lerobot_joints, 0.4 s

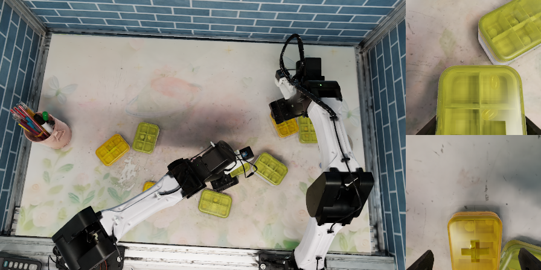R joints 2 130 113 -65 -3 -22, 475 -278 67, 13 7 -99, 40 -92 -1, 82. L joints -52 114 80 -22 9 9, 287 -104 73, 23 -52 -82, -90 -43 3, 70. Camera 174 -27 948, 23 1 -97, 5 -100 0
{"right_j1.pos": 2.3, "right_j2.pos": 129.9, "right_j3.pos": 113.3, "right_j4.pos": -65.5, "right_j5.pos": -3.0, "right_j6.pos": -21.6, "right_grip.pos": 89, "left_j1.pos": -51.6, "left_j2.pos": 114.1, "left_j3.pos": 80.5, "left_j4.pos": -22.2, "left_j5.pos": 8.7, "left_j6.pos": 8.9, "left_grip.pos": 76}

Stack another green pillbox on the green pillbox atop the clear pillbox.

{"right_j1.pos": 2.3, "right_j2.pos": 129.9, "right_j3.pos": 113.3, "right_j4.pos": -65.5, "right_j5.pos": -3.0, "right_j6.pos": -21.6, "right_grip.pos": 88, "left_j1.pos": -54.6, "left_j2.pos": 118.9, "left_j3.pos": 90.3, "left_j4.pos": -24.6, "left_j5.pos": 10.4, "left_j6.pos": 11.4, "left_grip.pos": 73}
